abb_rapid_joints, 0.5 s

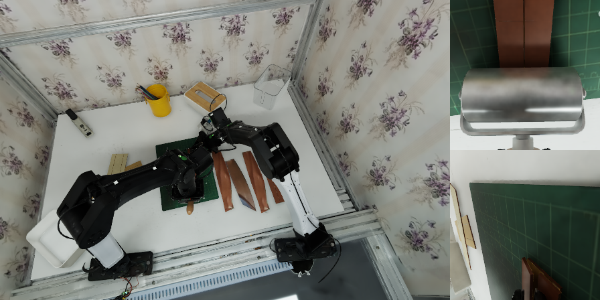R joints 28 140 95 -14 -47 41, 416 60 20, -2 81 -58, 2 -58 -82, 6. L joints -49 103 69 -58 5 -49, 190 68 59, -8 -1 -100, 1 -100 1, 22. Camera -96 -36 877, 50 -3 -86, -9 -100 -1
T_ROB_R: MoveAbsJ [27.7,139.7,95.2,-13.6,-47.2,41.5], vmax, fine, tool0;
T_ROB_R: g_MoveTo 5.8;
T_ROB_L: MoveAbsJ [-48.9,102.9,68.8,-58.5,4.5,-49.1], vmax, fine, tool0;
T_ROB_L: g_MoveTo 22.0;

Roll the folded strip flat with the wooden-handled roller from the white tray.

T_ROB_R: MoveAbsJ [27.7,138.8,94.8,-15.2,-45.8,41.9], vmax, fine, tool0;
T_ROB_L: MoveAbsJ [-46.7,107.6,70.7,-57.2,4.6,-46.6], vmax, fine, tool0;
T_ROB_L: g_MoveTo 0.0;
